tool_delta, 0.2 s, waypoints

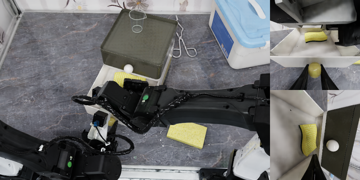R -11 620 390, -3 58 81, 13 -80 58, 0. L -83 674 293, 32 30 90, 94 2 -34, 29. Camera 773, -1 85 52, 100 1 0

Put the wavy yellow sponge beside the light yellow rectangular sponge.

R513513516489502504500 L500500500500500500490
